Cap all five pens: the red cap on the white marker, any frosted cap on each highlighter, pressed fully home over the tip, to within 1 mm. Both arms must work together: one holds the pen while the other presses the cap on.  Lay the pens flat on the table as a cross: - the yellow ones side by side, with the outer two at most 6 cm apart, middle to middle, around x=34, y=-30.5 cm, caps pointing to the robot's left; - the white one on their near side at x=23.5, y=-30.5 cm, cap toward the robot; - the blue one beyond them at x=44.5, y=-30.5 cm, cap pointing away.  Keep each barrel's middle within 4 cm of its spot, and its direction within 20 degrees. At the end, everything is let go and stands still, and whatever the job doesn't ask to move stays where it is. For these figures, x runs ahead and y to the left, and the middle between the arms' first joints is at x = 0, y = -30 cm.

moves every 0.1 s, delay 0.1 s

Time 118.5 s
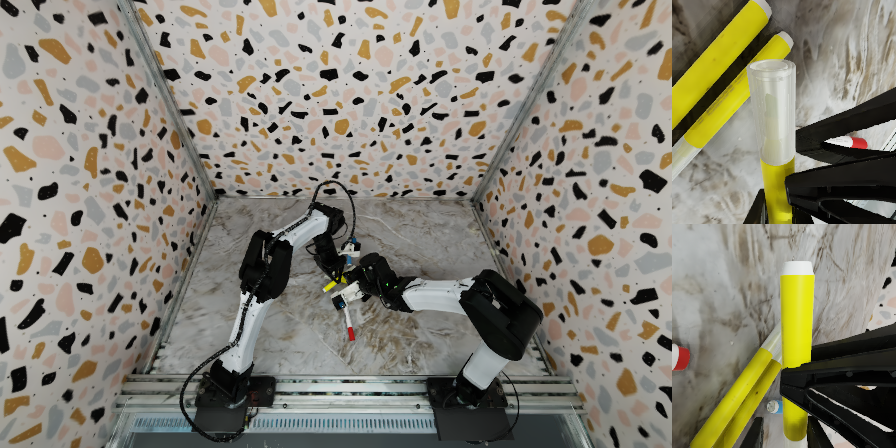C550 R513703365445565552457424549026 L506705363529588462555452432014

R581503501476529486500 L492499490497473508490
R595511491463539483500 L495497493498463509490
R601509488454547486508 L498497496498451512490
R603505486450551490508 L499499500498442514490
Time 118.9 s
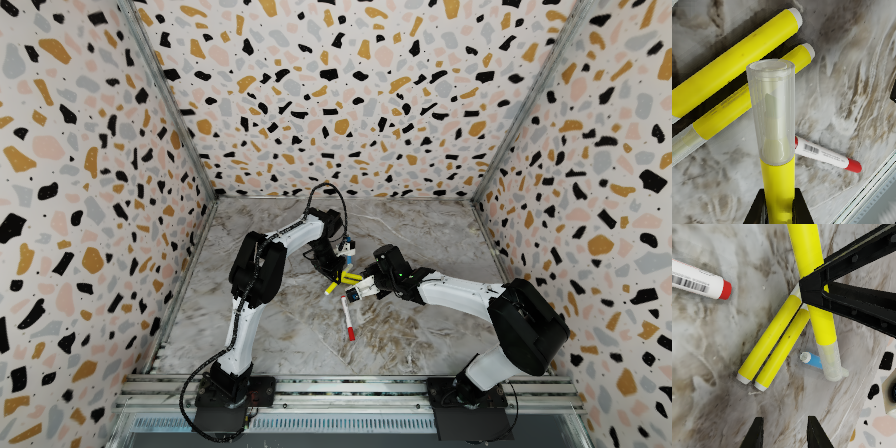C550 R531702363462581544467444576030 L505704361536589472575455451014

R602503484450552496509 L499503501497434518490
R597503480450551502505 L498507500495428520490
R584505481458544504500 L496510500492424522490
R571508483465537505500 L494511500489421522490
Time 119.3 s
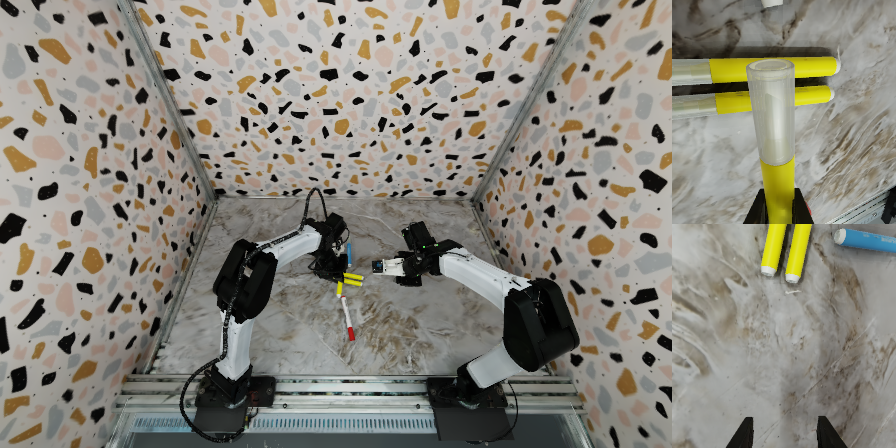C550 R557699364473593523511479597038 L508704361535594493594466506014

R548509482475525502500 L492511501487422521490
R531507486482516500500 L490511500485423521490
R521504490488510498500 L492512502485429518490
R518503493491507497500 L491519500483434517490
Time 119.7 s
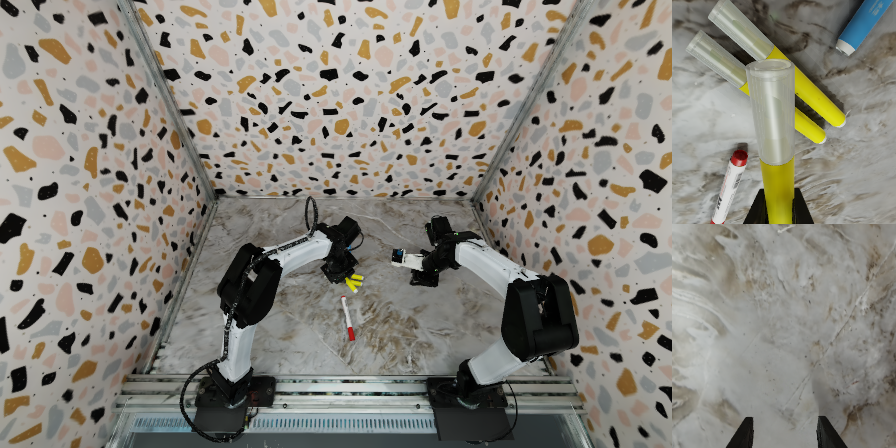C550 R564700361470595513528496596038 L513702364526596505569477568014

R519504494492506496500 L487528494482444516490
R519504495493506495500 L485531492483453515490
R519504496493506495500 L483530490486467514490
R518504496494506495500 L482529489489478513490
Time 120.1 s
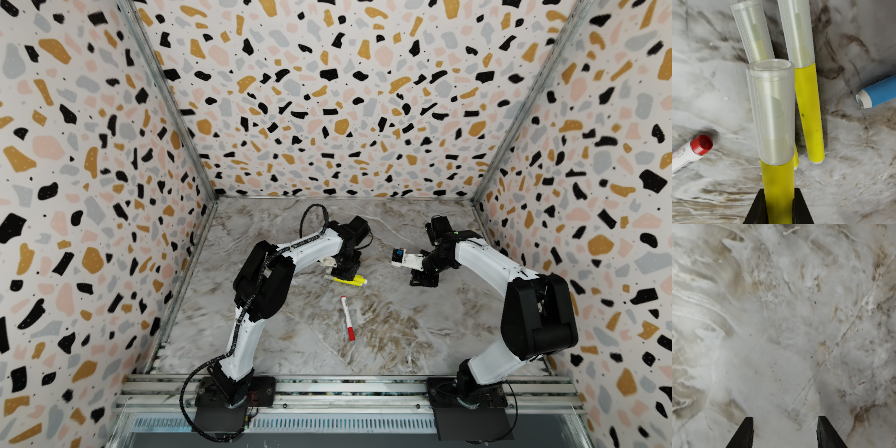C550 R565700360470595510530499596038 L515707366521598504531490595014

R515504496496504495500 L481525488491488512490
R510503496497502496500 L481522487493493512490
R505502498499501497500 L481519487494497511490
R502501500 L481518487494498512490
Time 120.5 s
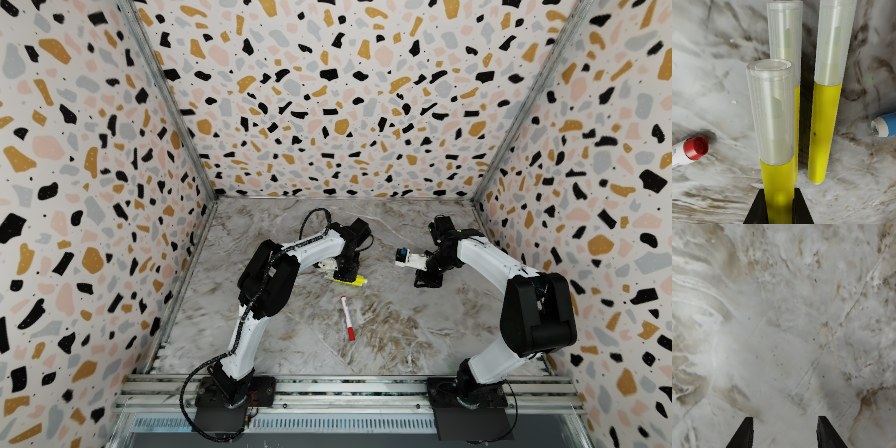C550 R568701359474596507533502594038 L516709366520598504522492597014

L480519486493499512490
L480519486493499512490
L480519485493499512490
L480518485493499512490
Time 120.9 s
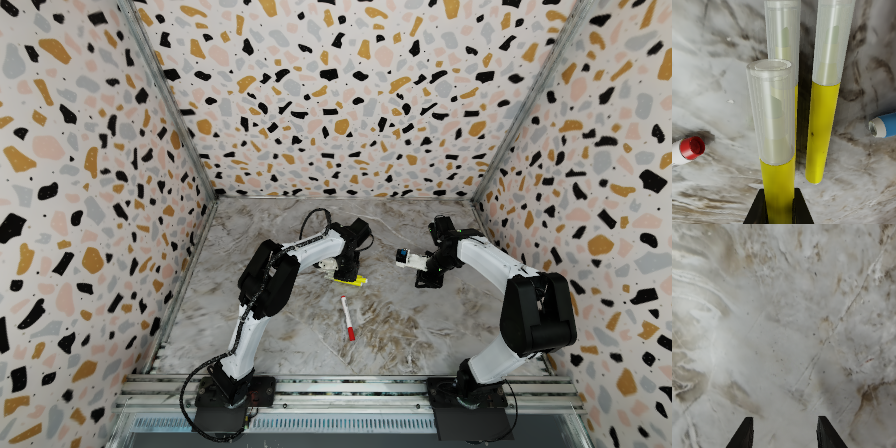C550 R569701359475596507533501594038 L515710366519598504521492597014

L481516486493499511490
L484511487494500509490
L489506489496500506490
L493502493498500503490
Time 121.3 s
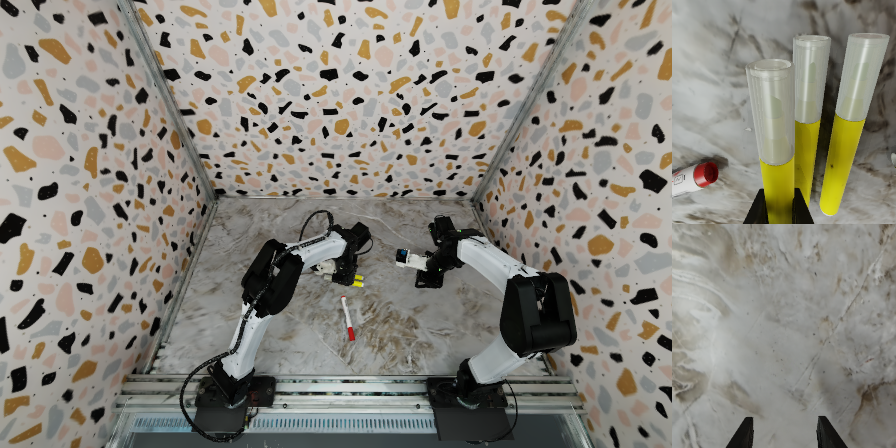C550 R569701359475596507533501594038 L512714364511599500521497598014

L496500495
L498499497
L500497500
L501497501
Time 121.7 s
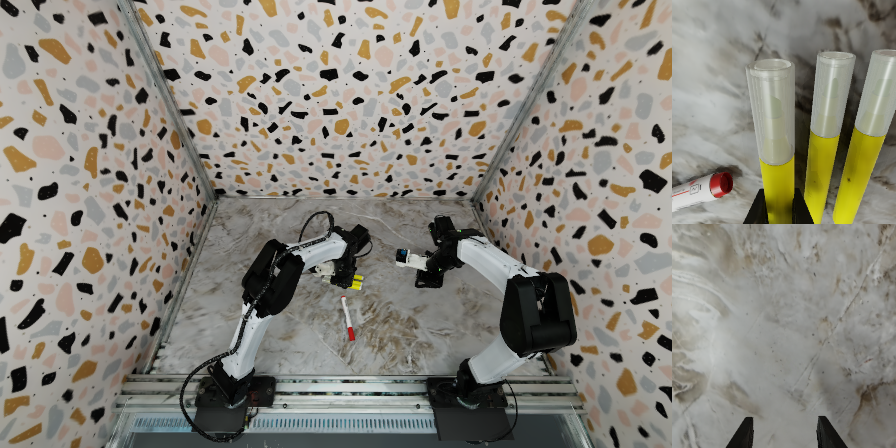C550 R569701359475596508533501594038 L511715362509600498521500598014

L502496502
L502496502
L502496501
L502496501
L502496501
L502497501
L502497501
L502498501
L502500501
L501503501
L501506500
L501508499
L501510499500501500490
L502509500
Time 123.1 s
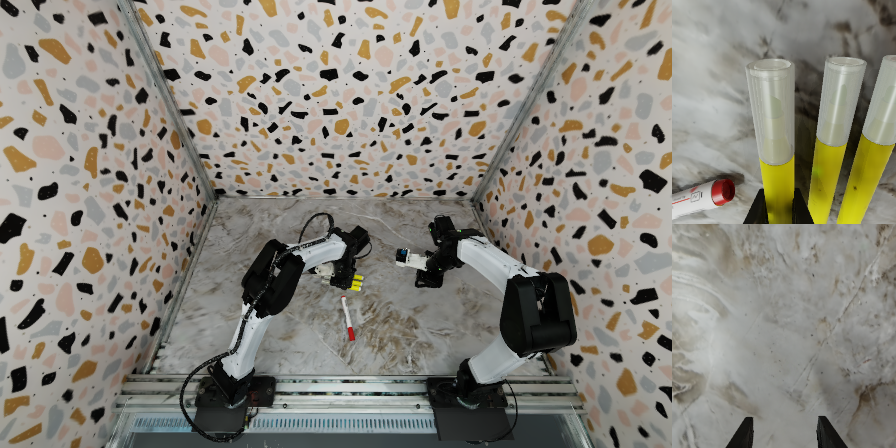C550 R569701359475596508533501594038 L510716362509600498521500598014

L502508500
L501507500
L500507499
L501505500499501501514
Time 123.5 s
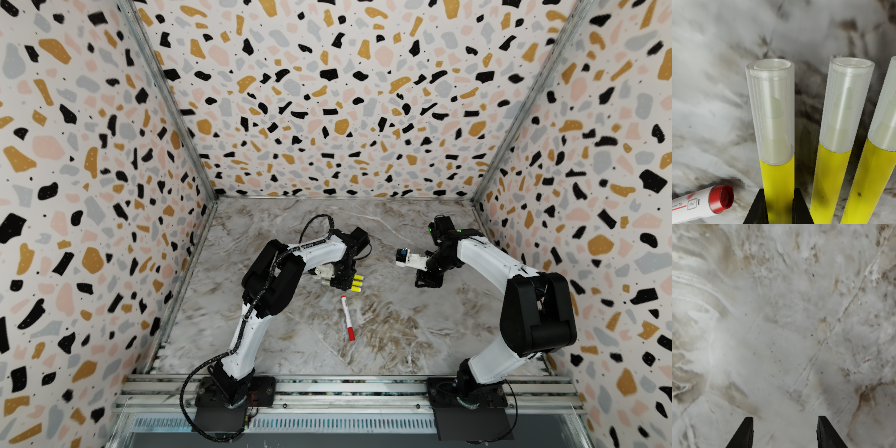C550 R569701359475596508533501594038 L510717362509600499521499598014

L501504500499501501508
L501504500499501501506
L502504501
L502504502
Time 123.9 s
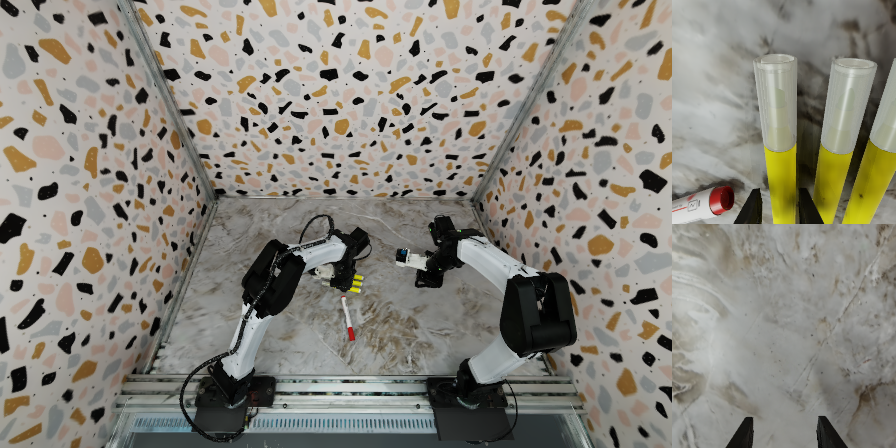C550 R569701359475596508533501594038 L510717362509600498521500598022

L502504502
L501504501
L500500499
L499494499
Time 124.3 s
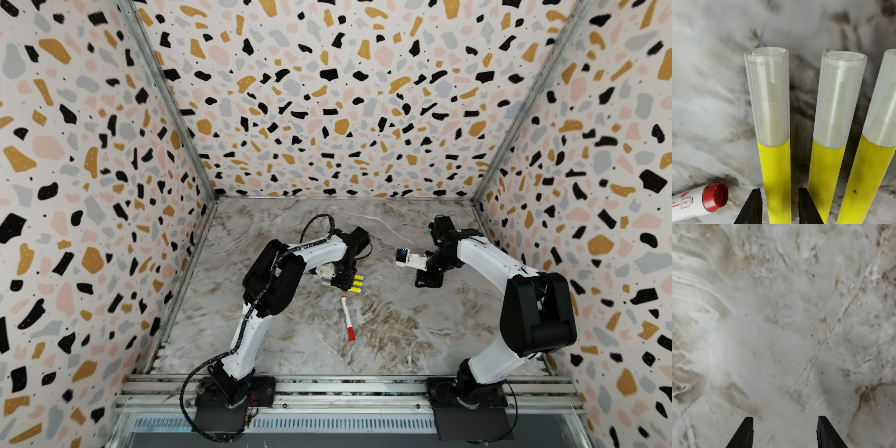C550 R569701359474596508533501594038 L511717363510600499521499598022

L499482499
L499473499
L495469498
L492466496
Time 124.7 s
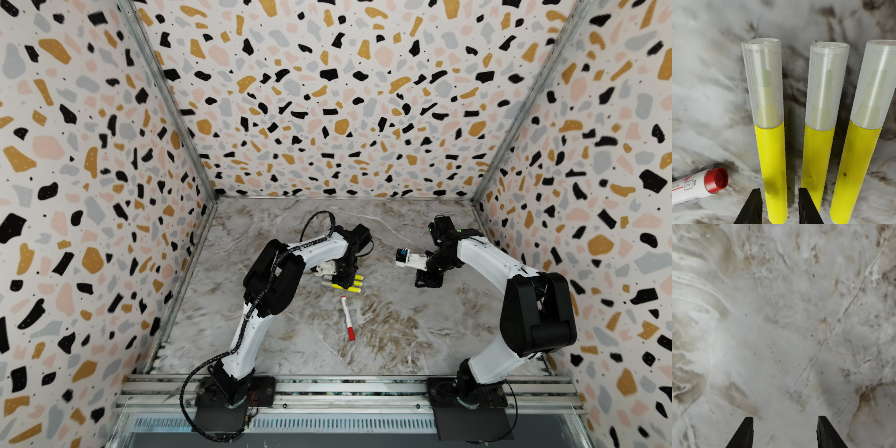C550 R569701359474596508533501594038 L512713363509600498521499598022

L473470494500500501500
L457470494501500502500
L435472494502500502500
L419477495502500504500
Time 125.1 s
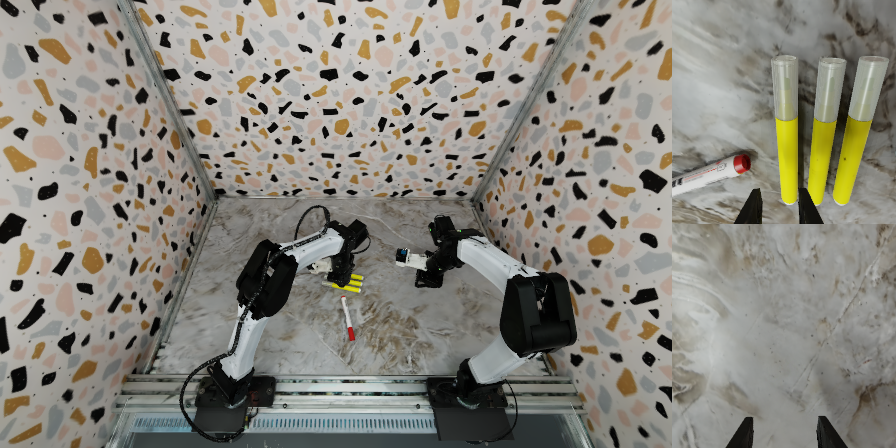C550 R569701359474596508533501594038 L506707362508600497522501598022

L411482495503501505506
L412485495503503505506
L423487495503504505515
L433488495503505505511
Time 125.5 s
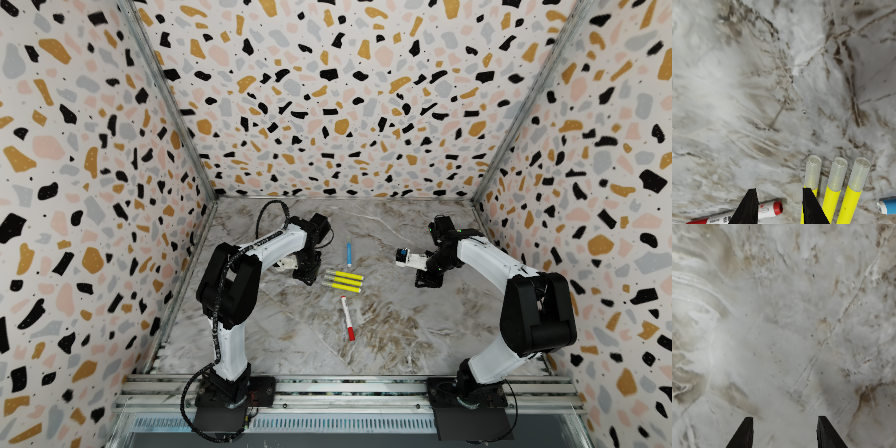C550 R569701359474596508533501594038 L479702361505600498518501598029

L455492495503505504508
L471495494501504503500
L484496494501503502500
L491497495
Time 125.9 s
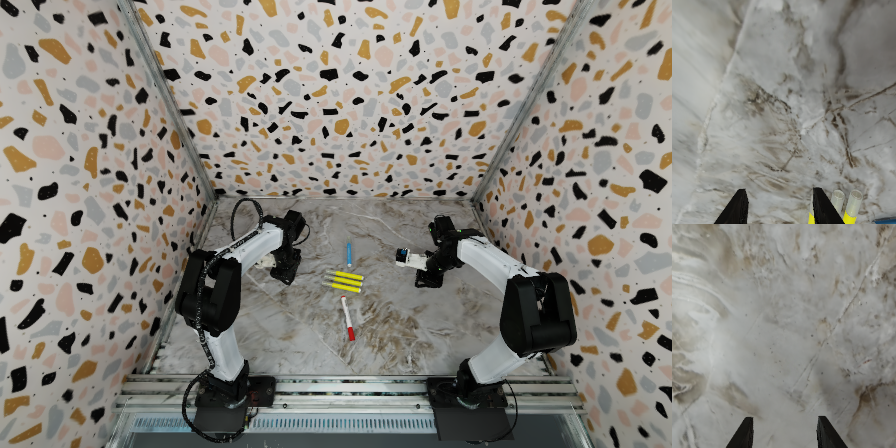C550 R569701359474596508533501594038 L466700361503600500520499598039

L492497494
L492497495
L493497495
L493497495
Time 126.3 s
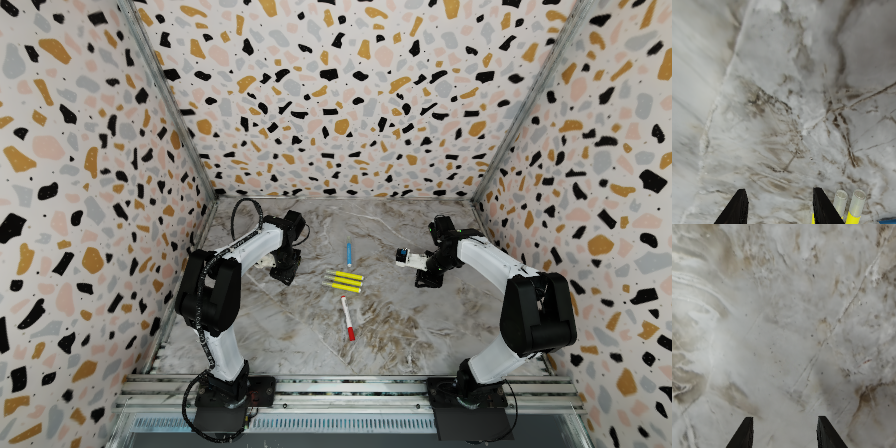C550 R569701359474596508533501594038 L466700360502600500521500598039

L494496497
L495497498
L497500499
L498501498
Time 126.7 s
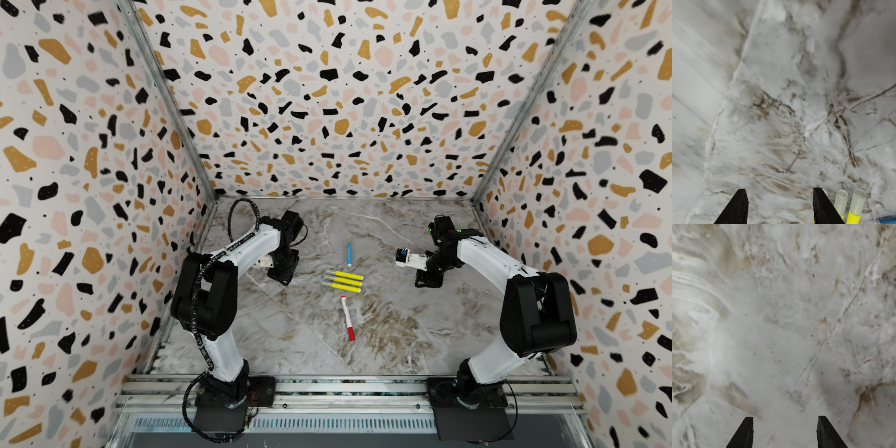C550 R569701359474596508533501594038 L464699360502600502521498598039

hold
hold
hold
hold
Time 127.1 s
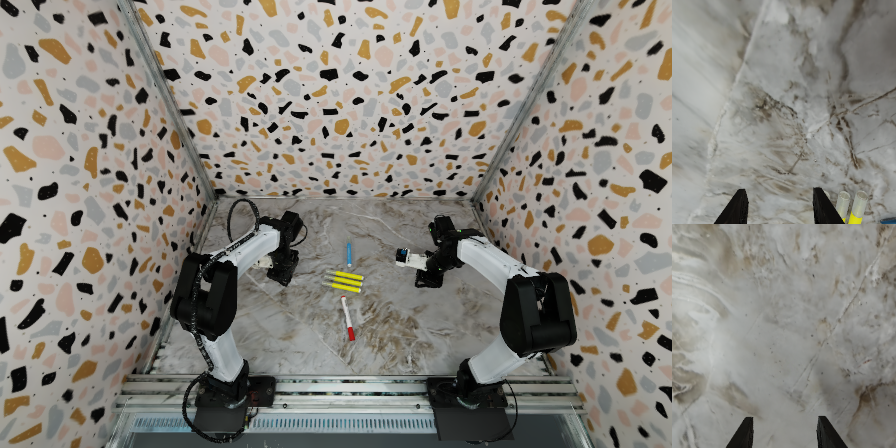C550 R569701359474596508533501594038 L464699360501600501521499598039

hold
hold
hold
hold
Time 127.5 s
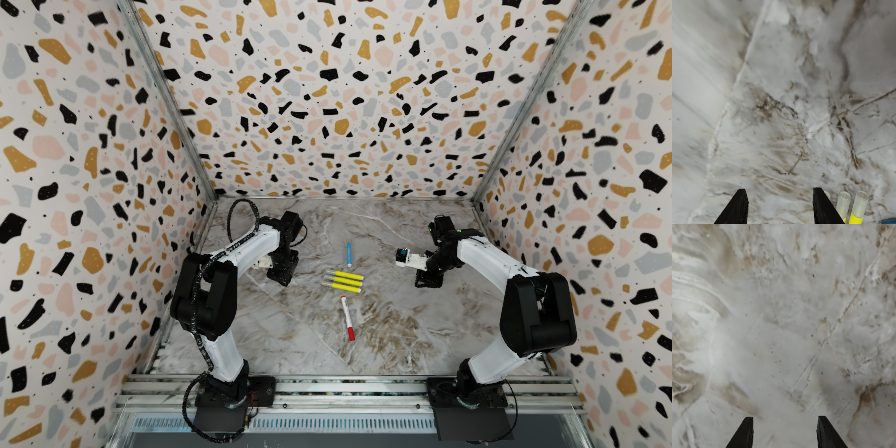C550 R569701359474596508533501594038 L464699360501600501521499598039

hold
hold
hold
hold
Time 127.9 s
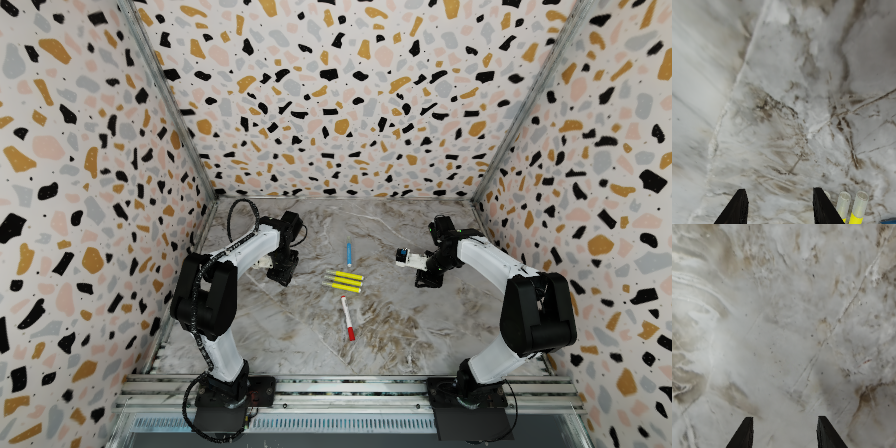C550 R569701359474596508533501594038 L464699360501600501521499598039

done
